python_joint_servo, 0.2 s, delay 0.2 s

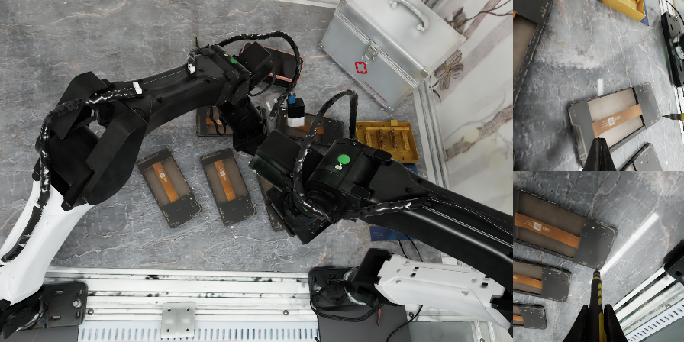R joints 51 72 51 -67 0 107, 123 -148 101, 1 1 -100, -83 -56 -2, 14. L joints -45 141 115 -55 46 35, 268 -135 42, -44 -56 -70, -87 7 49, 0. Camera -8 10 707, 34 -17 -93, -6 -99 15
right.servo_j([0.891, 1.264, 0.897, -1.165, 0.002, 1.876])
right.gripper.move(0.014)
left.servo_j([-0.790, 2.460, 2.006, -0.963, 0.808, 0.608])
left.gripper.move(0.000)

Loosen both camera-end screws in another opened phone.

right.servo_j([0.895, 1.230, 0.889, -1.153, 0.002, 1.904])
right.gripper.move(0.000)
left.servo_j([-0.796, 2.441, 2.021, -0.949, 0.826, 0.593])
